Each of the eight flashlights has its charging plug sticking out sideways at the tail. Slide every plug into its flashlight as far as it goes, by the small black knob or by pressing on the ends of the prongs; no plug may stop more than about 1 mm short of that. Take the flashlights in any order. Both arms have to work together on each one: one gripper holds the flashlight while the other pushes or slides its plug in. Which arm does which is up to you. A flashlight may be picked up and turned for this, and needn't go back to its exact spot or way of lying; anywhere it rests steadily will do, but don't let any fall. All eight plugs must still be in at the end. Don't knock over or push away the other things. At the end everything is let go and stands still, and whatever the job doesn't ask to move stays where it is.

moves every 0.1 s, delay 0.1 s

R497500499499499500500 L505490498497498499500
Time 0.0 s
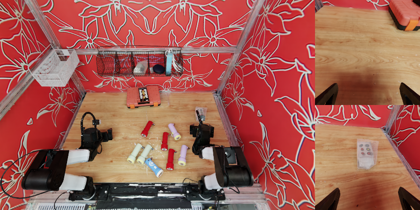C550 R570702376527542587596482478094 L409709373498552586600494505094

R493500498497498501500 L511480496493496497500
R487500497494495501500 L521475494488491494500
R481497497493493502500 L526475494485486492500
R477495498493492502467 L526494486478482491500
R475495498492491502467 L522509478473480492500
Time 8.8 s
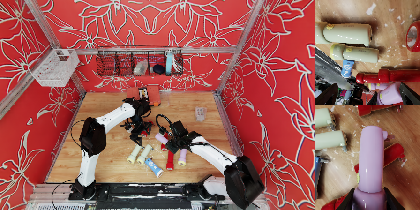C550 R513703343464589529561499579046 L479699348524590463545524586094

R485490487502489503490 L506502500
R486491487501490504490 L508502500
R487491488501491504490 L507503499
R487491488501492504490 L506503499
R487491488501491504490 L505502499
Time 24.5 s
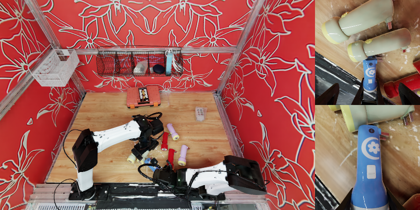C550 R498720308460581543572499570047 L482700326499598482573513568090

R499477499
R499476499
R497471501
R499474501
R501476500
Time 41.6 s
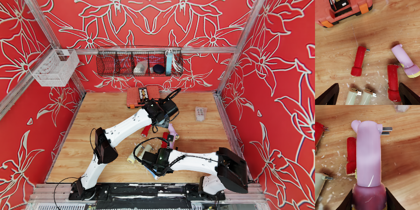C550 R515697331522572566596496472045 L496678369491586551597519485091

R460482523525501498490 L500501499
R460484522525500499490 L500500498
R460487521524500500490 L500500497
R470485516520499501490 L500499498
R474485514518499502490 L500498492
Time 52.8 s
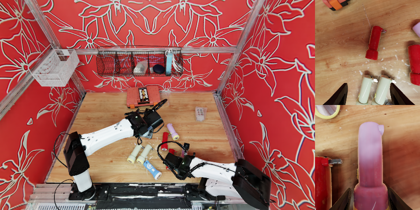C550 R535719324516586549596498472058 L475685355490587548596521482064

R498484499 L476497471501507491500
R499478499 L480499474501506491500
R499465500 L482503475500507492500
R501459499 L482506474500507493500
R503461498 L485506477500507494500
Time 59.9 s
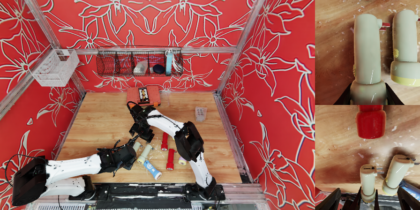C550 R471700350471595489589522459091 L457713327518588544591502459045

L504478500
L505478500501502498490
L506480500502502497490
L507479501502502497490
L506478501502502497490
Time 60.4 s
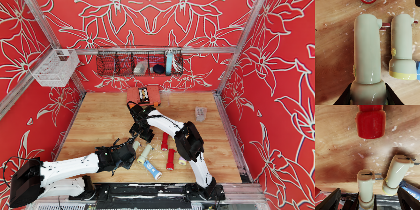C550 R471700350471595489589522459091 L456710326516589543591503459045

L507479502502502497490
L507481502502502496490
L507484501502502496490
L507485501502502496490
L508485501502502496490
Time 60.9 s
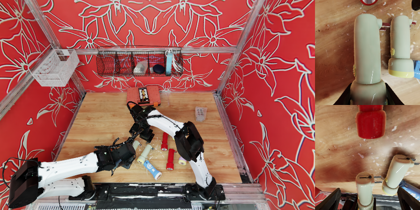C550 R471700350471595489589522459091 L456708326516589543591503459045

L508485502503502496490
L507487502502501496490
L505492501502501497490
L502497499
hold
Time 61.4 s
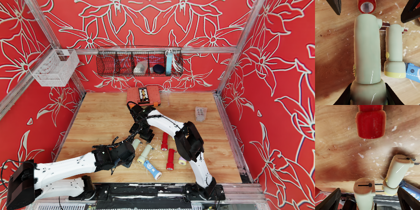C550 R471700350471595489589522459091 L458704327520587545591501459045

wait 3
R497504497500499499500
R495508494
R493510493500498498500
R493513493
R491514492
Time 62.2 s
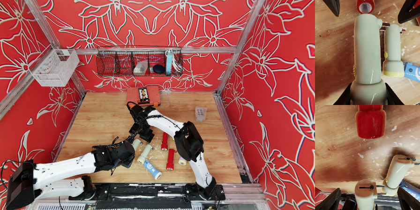C550 R470701350472595488589521459091 L458704327520587545591500458045

R491513493500498499500
R491512494
R492512496
R493512496
R494510497
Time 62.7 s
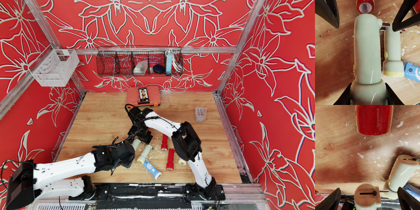C550 R468704349472595487589521460091 L458704327520587545591500458045

R495507497
R496506497
R496506496
R496506496
R496506497
R498506497
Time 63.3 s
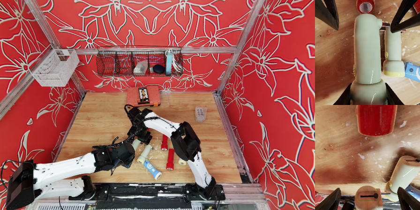C550 R467705349472595487589521460091 L458704327520587545591501458045

R500505498
R501503499
R502502499
hold
R501501499
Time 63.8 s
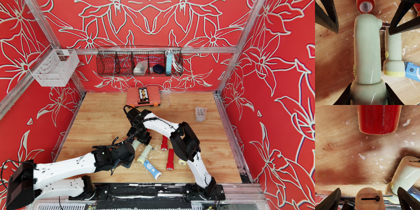C550 R467706348473595488590521461091 L458704327520587545591501458045

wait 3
R499499498
R498498496
R498498497500500499460
R498499498500500499460
R500498499500500499460
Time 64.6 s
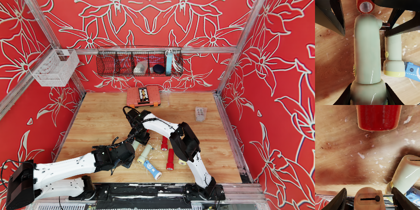C550 R467706347474596487590519461062 L458704327519587545591501459045

R497497501500500501467 L502500499
R498497500500500501475
R499497500500499501482
R499497500500500501482
R499497501500500501482
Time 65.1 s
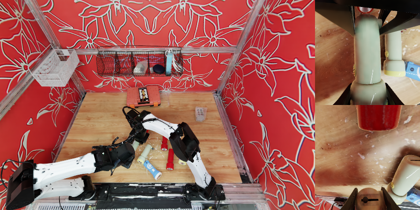C550 R466706347474596488590520461038 L458704327520587545591501458045

R500497501
R500497501
R500498501
R500498501
R500498501
R500498501
R499498500
R499498500
R499498500
R500498501
R499498500
R499498500
R499498500
R499498500500499500528
R499498500500499500528
R499499500500500500521
R502503499
R502504499
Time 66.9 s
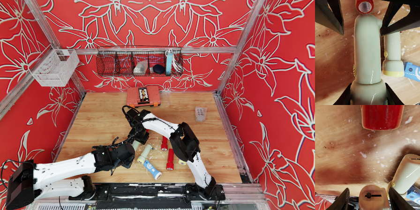C550 R466705348473596489590521461064 L458704327520587545591500458045

R502504499
R506495503499501500500 L498502502
R510486508499503501500 L497503503
R512483509500503501500 L492517506500500501490
R514480511501503502500 L488531508
R510479509502502503500 L487535506499500502490
R509480505502501503528 L493537504
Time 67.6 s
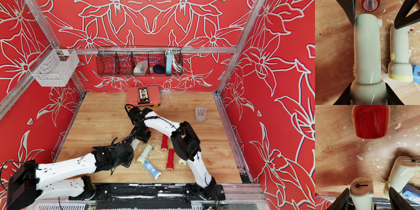C550 R469704350474596487589519458064 L455709328519587545592500461045

R510483502502500503528 L502535503
R512487501502500503514 L504526503
R515491500 L504516502
R515492501 L505504503502502498490
R514492501502501502500 L501504501
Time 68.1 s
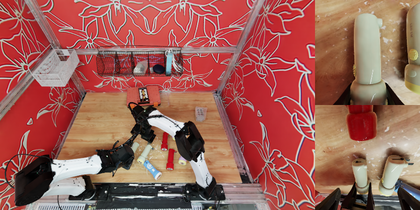C550 R474701350473595487588519457091 L455719329519587545592500461045

R512492502502501502500 L498506499500501502514
R512492502503501503500 L496506498500501502513
R511492503503501503500 L496495498499501503510
R512492503503501503500 L494483497499501503500
R510492504503501503500 L494468497499501503500
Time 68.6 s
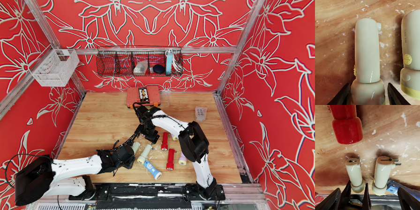C550 R479702349474596487588518456091 L456718330521587546592499460057

R510492503503501503500 L497456498
R508493503503500503500 L496461498499501503500
R509493502503500503500 L503478493497502506500
R509493503503501503500 L512492489496503507500
R509493503503501503500 L520500489497504507500
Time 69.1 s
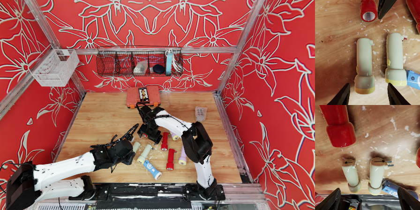C550 R483701349473596487588519455091 L459704331524585547591497459057

R507492503503501503500 L522502491498502505500
R504493503503500503500 L518502495499500503500
R503493503502500503500 L514500497
R502494503502500502500 L512499499500499501500
R503494503502500502500 L511499499
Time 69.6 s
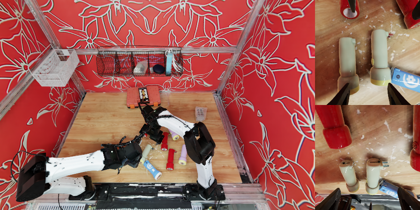C550 R485701349473595488587519455091 L467705327522587543589500455057

R503494502502500502500 L510498500501500501500
R503494502502500502500 L507498500
R503494502502500502500 L508498501
R503494501502500502500 L509498501
R503494501502501502500 L511498500
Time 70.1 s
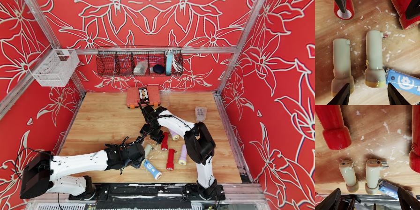C550 R486701349473595488587519455091 L470705326522588543589500454057

R503493501502501502500 L509498500
R501493503502501502500 L505497501
R500496503 L502497502
L502498502
L502498502
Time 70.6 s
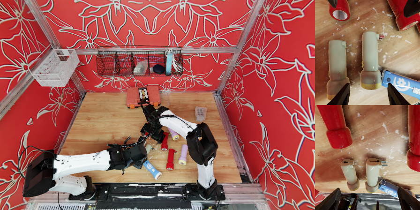C550 R486699349471595490587521455091 L472705326522588543589500454057

L502498502
L501498501
hold
L498500499
L498501499
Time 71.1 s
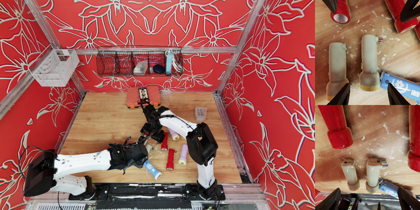C550 R486699349471595490586522455091 L473704327522587544589500455057

L498501499
L498501499
hold
hold
hold
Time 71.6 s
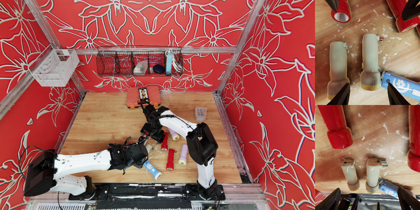C550 R486699349471595490586522455091 L473705327521587544589501455057

hold
L501510499
L503521498500498500500
L502535499
L500546499
L499538501
L503525502501499497500
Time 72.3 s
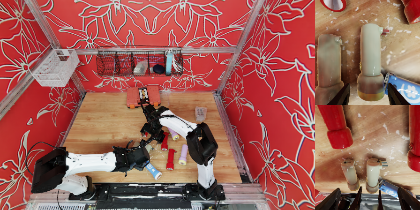C550 R486699349471595490586522455091 L473714326519588544590503456057

L500522499
L494523495497501501500
L490521492496502504500
L487519490495502505500
L486519490495502506500
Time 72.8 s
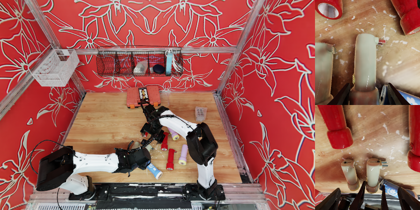C550 R486699349471595490586522455091 L477716329524584549591498458057

L486518490495502506472
L486518490495502506472
L488515491495502505485
L488513491495502506486
L488513491495502506486
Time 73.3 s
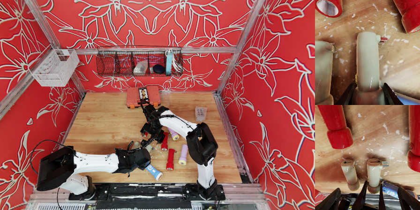C550 R486699349471595490586522455091 L476716329524584548591498458044

L488513491496502505490
L489501491496502505490
L489490491496502505490
L489489491496502505490
L492481494497502503490
L497476497
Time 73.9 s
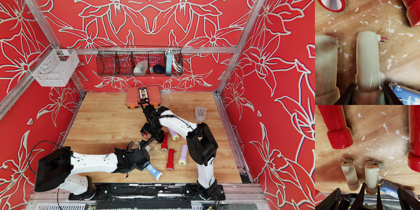C550 R486699349471595490586522455091 L473716327520587545590502457044

L501472500499502499490
L504471502501502497490
L505473503501502497490
L504477503501502497490
L504478503501502497490
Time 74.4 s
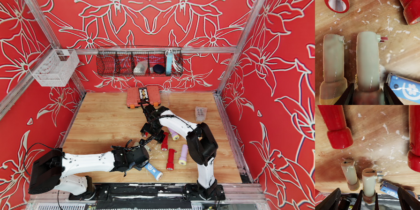C550 R486699349471595490586522455091 L472710325518589543590503456044

L505479504502502496490
L505478504502501495490
L506477505502501495490
L507478506502501495490
L507481506503501495490
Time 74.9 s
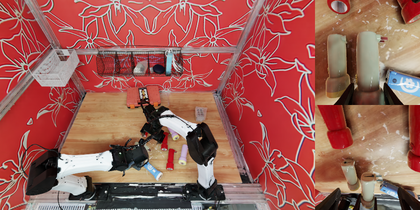C550 R486699349471595490586522455091 L471708325517589542589504454044

L506484506503500495490
L506485505503500495490
L507485505503500495490
L507485506503500495490
L507486506503500495490
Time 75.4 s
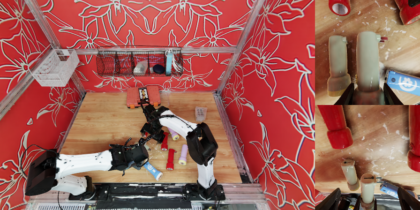C550 R486699349471595490586522455091 L471706325518589542589504454044

L505491505502500496490
L502496503
L502499502
L502500501
hold
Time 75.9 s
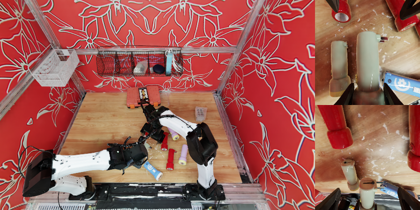C550 R486699349471595490586522455091 L472703326521588544589501454044

hold
hold
hold
hold
hold
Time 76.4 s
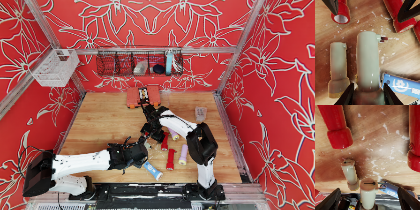C550 R486699349471595490586522455091 L473703326522587544589501454044

R494508492498499500500
R489514485496499500500
R485518481495499501500
R485514485497499501500
R485513489497500502500
R486512493
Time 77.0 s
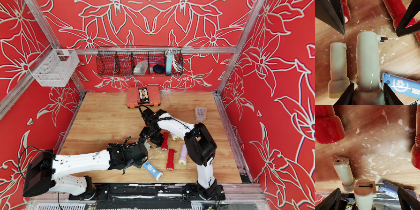C550 R485704345472595485587519455091 L473703326522587544589501454044

R487513493
R487513492498500501500
R488511492
R489510494
R491508495
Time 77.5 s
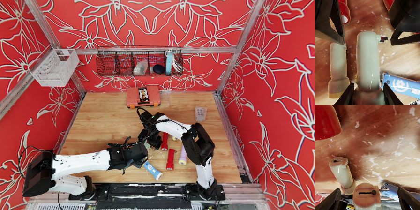C550 R482707343471594484587519455091 L473703326522587544589501454044

R492509496
R491510496
R492510496
R493508496
R494505497
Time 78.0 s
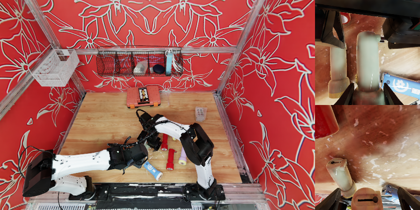C550 R481709342470594484587519454091 L473703326522587544589501454044

R494503498
R494503498
R495503498
R495503498
R496501499
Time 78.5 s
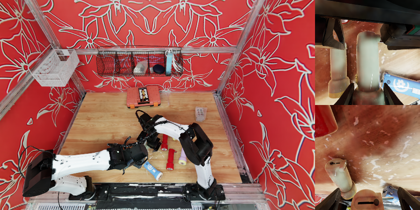C550 R480710341470594483587519454091 L473703326522587544589501454044

R498500500
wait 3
R500496502
R501494503
R501494503499500500460
R501494503500500500460
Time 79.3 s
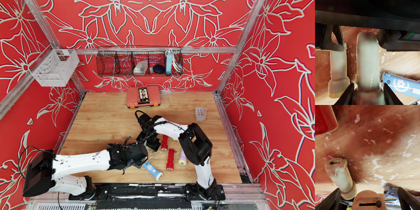C550 R479710341470594483587520454082 L473703326522587544589501454044

R501495502500500500460
R499495503501500501466
R500495504501500501475
R501495503501500500483
R500495503500499500483
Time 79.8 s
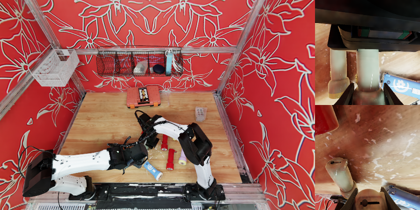C550 R479710341470594483587519454037 L473703326522587544589500454044

R500496502500499500483
R499496502
R500497501
R500497501 L499501499
R499498500 L498501499
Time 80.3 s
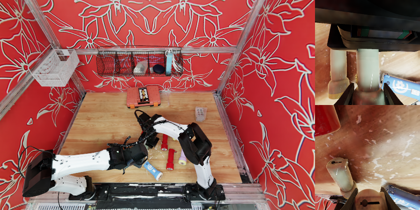C550 R480710342471594483587518455037 L473703327523587544589500455044

R499498500 L498501499
R499498500 L498501499
R499498500 L498501499
R499498500 L498501499
R499498500 L498501498
L499501498
R499498500
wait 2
R499499500501500501529
R499499500501500501529
R500500500501500501521
R502502501 L505498504
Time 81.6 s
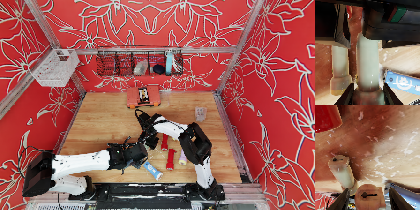C550 R479709341469593481587519455064 L471704325520588542589502454044

R503502501 L506497505502499497490
R504502501 L507497504502499497490
R509495509504501498500 L507499503502499497490
R515488516505501498500 L507500503502498497490
R521483521506501497500 L505515503502498498490
